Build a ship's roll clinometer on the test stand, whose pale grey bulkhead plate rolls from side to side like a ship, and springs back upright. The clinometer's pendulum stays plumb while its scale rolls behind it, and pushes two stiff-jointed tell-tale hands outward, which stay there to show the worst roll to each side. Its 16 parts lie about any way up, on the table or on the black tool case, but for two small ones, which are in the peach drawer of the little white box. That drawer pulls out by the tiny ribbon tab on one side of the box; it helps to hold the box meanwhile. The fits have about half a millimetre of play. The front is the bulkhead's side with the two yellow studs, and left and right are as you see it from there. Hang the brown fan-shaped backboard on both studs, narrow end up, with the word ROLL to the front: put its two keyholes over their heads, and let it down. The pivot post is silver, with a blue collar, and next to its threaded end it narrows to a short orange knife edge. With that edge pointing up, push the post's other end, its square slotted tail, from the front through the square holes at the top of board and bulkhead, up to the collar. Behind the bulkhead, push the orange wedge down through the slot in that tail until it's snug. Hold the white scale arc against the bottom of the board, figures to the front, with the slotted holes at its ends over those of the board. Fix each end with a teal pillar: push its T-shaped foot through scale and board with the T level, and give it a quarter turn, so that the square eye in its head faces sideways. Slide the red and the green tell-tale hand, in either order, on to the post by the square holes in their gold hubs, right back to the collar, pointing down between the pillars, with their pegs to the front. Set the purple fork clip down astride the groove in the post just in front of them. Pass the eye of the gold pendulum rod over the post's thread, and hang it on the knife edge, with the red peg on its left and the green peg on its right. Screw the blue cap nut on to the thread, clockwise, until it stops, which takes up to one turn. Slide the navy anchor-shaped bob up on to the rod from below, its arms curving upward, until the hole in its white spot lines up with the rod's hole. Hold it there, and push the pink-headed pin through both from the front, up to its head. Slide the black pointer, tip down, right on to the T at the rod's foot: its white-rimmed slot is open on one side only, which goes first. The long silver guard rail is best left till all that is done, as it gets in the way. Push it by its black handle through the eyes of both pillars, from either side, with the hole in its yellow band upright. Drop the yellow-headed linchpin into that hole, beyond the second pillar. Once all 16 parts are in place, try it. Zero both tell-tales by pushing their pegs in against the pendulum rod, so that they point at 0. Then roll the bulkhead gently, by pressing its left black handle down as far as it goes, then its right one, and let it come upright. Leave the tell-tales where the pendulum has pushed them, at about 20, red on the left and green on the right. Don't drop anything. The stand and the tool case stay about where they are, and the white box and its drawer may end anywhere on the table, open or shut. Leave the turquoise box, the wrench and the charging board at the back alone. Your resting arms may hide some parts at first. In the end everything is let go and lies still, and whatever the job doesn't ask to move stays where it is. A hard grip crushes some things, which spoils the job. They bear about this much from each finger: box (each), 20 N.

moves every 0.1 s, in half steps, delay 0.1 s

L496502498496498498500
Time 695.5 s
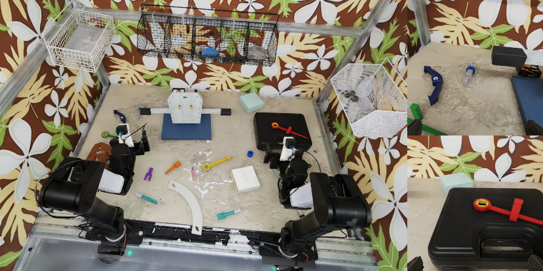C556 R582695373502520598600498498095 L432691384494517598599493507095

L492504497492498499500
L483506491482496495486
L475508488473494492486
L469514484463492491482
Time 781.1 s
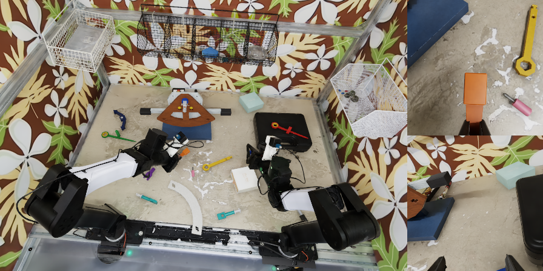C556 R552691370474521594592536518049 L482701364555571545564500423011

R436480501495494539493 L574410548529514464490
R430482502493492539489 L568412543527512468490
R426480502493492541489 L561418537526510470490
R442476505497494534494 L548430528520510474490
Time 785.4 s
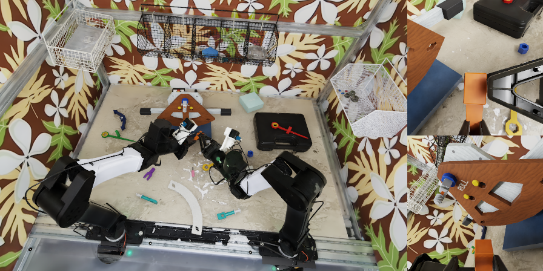C556 R501680374445497583540587530032 L495686372570550551558501419011

R497512516497502492500
R495514518498502494500
R495516514497500492500
R495516512495500492500
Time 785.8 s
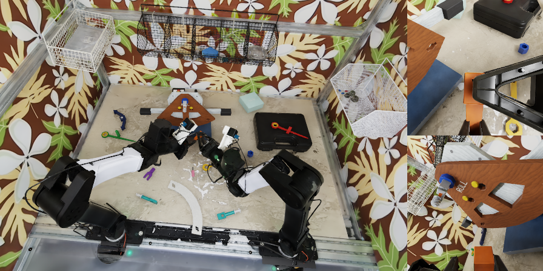C556 R500680376445497583540587530032 L495686372570550551558501419011

R497514512497500492500
R499514510497500492500
R500516506497500492500
R504516506497500492500
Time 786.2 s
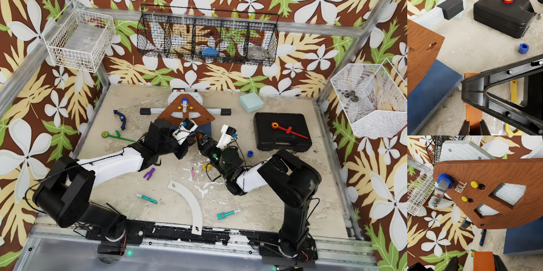C556 R499680377445497583540587529032 L495686372570550551558501419011

R504514504498500494500
R504514504498500494500
R504514504498500494500
R502510504498500494500
R502506502
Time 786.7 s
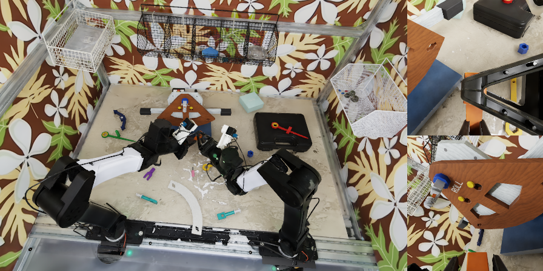C556 R500681377446499584542586528032 L495686372570550551558501419011

hold
hold
R498496498
R500494500
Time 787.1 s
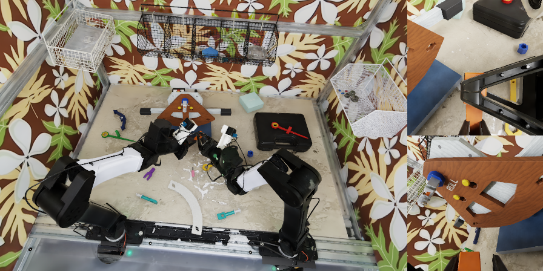C556 R500682377445501584543586528032 L495686372570550551558501419011

R500494500
R500494500
R500496500
R500496500
R500494500
R500496500502500502468
R500496500502500502468
R502500502500502500485
R502500502500502500485
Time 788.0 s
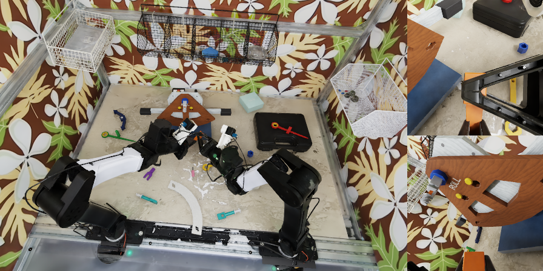C556 R499682377444500583542586529015 L495686372570550550558500419011

R502500500500502500485
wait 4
L500500500500500500514
L500500500500500500512
L500500500500500500510
hold
R496500496
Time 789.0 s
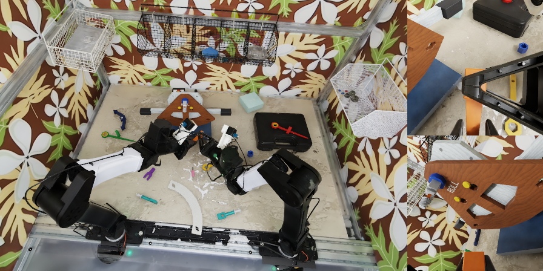C556 R500682378446500584543586528015 L495686372570550550558500419022

R496500496
R496500496
hold
L496498500
L492496501
L481490493
L471482486
L464480479
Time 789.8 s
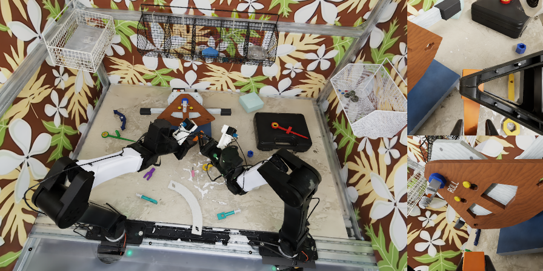C556 R500682378446500584543586528015 L494685370571549550557500418022

L464484481
L468494482
L473504484494500504500
L475506486494498504500
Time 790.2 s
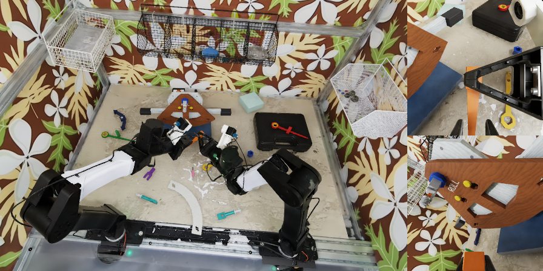C556 R500682378445500584543586528015 L490680368572547551558501418022

L479506488494498504500
L479504490496500504500
L479502490
L479502490
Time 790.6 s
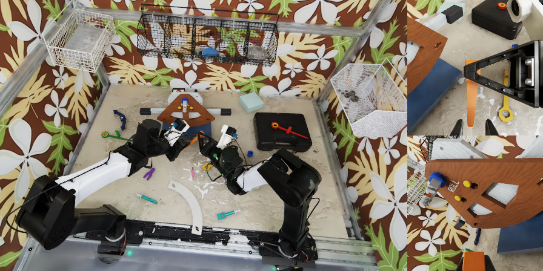C556 R500682378445500584543586528015 L488680366572548551558500418022

L485504491
L488508495
L490510499
L490510499
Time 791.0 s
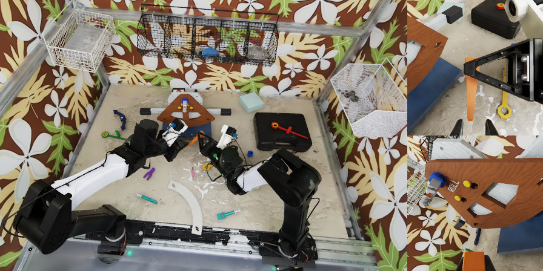C556 R500682378445500584543586528015 L487679365572548550557500418022

L490508501
L490508501
L492506501
L496504498
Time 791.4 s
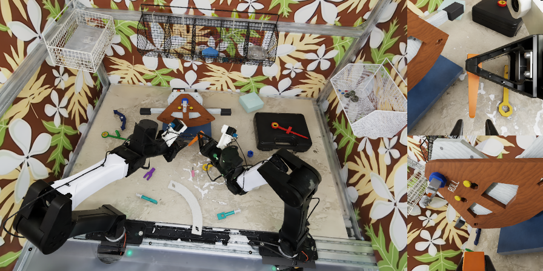C556 R500682378445500584543586528015 L486680365571549550558500418022

hold
hold
hold
hold
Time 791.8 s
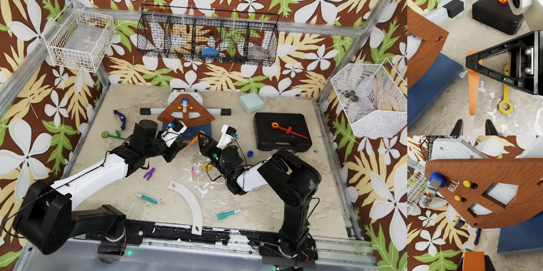C556 R500682378445500584543586528015 L486680365571550550558500418022

L493492515502500496500
L486486527503502492500
L476472548507506485500
L475460562508512479500
L483452562512516479500
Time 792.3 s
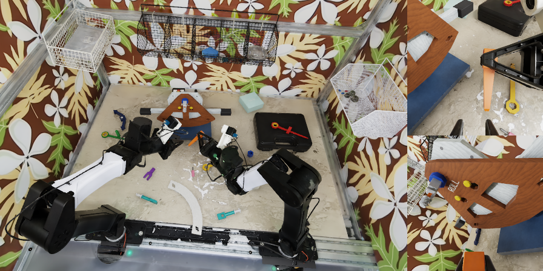C556 R500682378445500584543586528016 L480681371572548550559496419022

R498494502500502498490 L487434565518520474500
R496486504502502494490 L487428563522522472500
R492480505501504492490 L480428570522522472500
R495476506502504494490 L488440553518518478500
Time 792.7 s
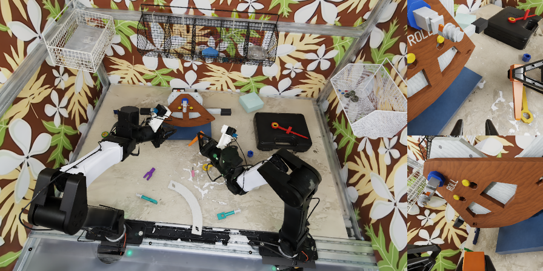C556 R500683378446502584545585527016 L474675381579537549555493417022

R491456511505508490490 L488438553518520478500
R487444517507512483490 L484438555518520476500
R486432521508514477490 L475436568518520474500
R489444517506512479490 L478448554516516479500
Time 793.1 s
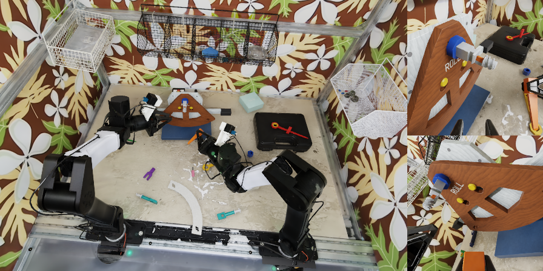C556 R498676379448502586551581529016 L469669391585526546549493413022

R495454518504514476490 L484448553514516479500
R495460518502516472490 L485448559514518477500
R492450521504516470490 L476446578516518475500
R495452514504512478490 L483458560513514481500
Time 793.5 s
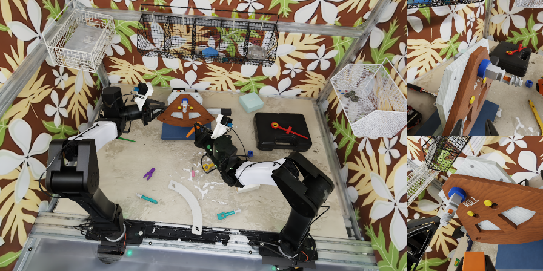C556 R496669382454505588562574528016 L465663401590514542543493410022

R497442516506516473490 L491468559513514483500
R495436518505520467490 L497472566515516485500
R493434519505518467490 L498478570515516487500
R493420519507520465490 L497492560511512489500
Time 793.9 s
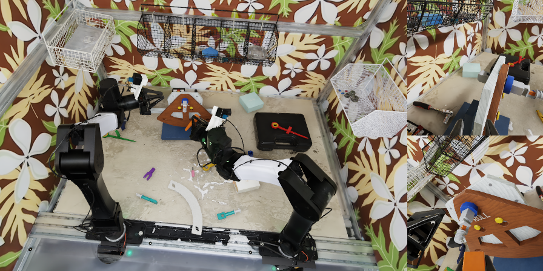C556 R494661384460507591572564527016 L463661411593505537537495407022

R498420520507524459490 L498496544509510491500
R499434516505520465490 L501492532509508493500
R497434518505520461490 L500492522506504496500
R498444524502524456490 L499492514
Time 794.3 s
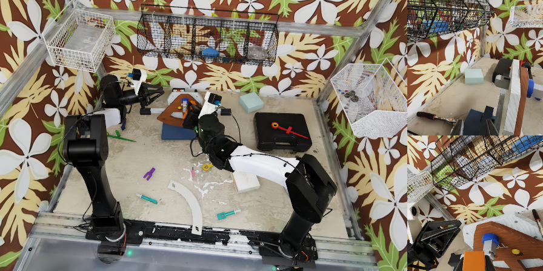C556 R492648387469507595582552524016 L463661415594501533533497406022

R498454522501520462490 L499494512
R491468537501520460490 L499496514
R490486553498522454490 L499498514
R487494557499522458490 L499500512
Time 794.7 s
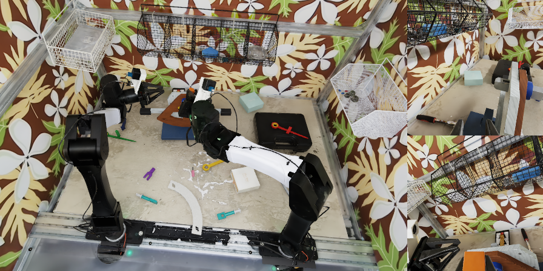C556 R490636392478506597591537518016 L463660416595500532532498405022

R487498565499520458490 L501506508
R489500567501520458490 L500506506
R490498573501520460490 L500502504
R500508554500516470490
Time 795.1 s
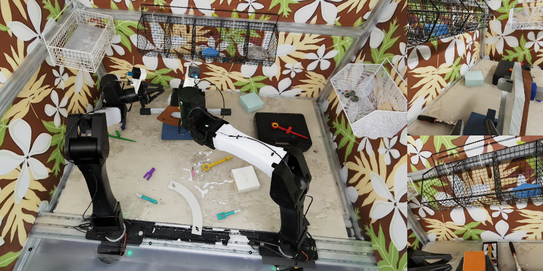C556 R485632402487506599597521512016 L463661417595500532532497405022

R504514546498514472490
R505516542498514474490
R502510546498514478490
R503514540498512480490
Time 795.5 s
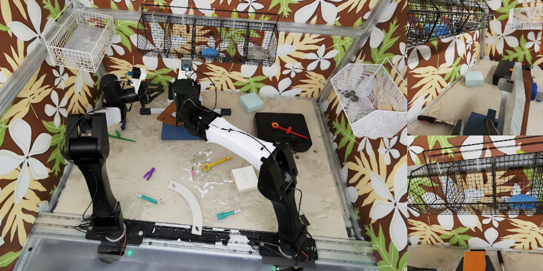C556 R485633408492506600599510507016 L463660417595500532532497405022

R505522532497510482490
R506526524497508486490
R506526520497508490490
R506526520497508492490
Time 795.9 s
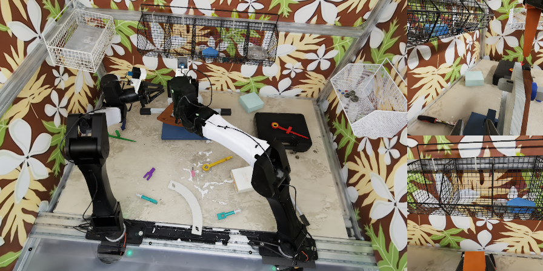C556 R485635411495506600600503505016 L463660417595500532532497405022

R505522518498508496490
R505520516500506498490
R507516513
R507512511
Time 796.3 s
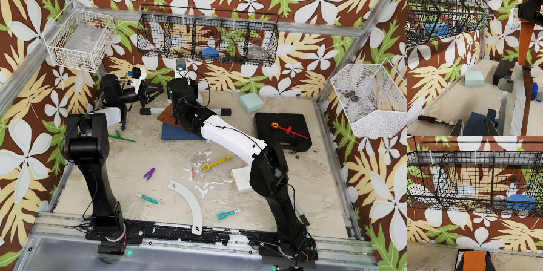C556 R484637412496507600600500504016 L463660417595499532532497405022

R507514511
R507518509
R507518509
R507520509
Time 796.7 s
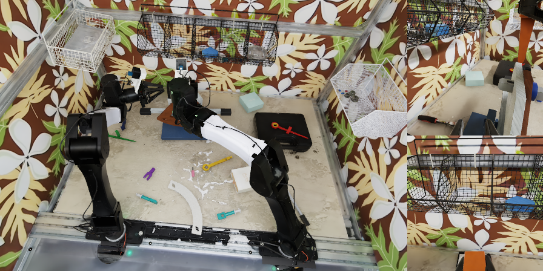C556 R484637412496506600600501504016 L463660417595499532532497405022

R507518509
R505518510
R503518508
R498514504
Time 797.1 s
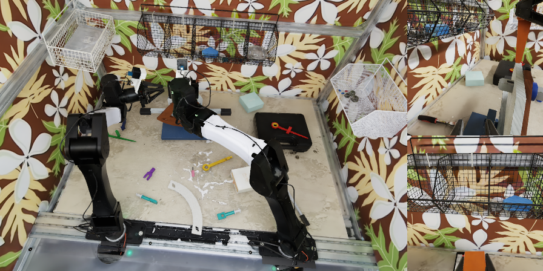C556 R486638413498506600600500502016 L463660417595499532532497405022

R498506502
hold
hold
hold
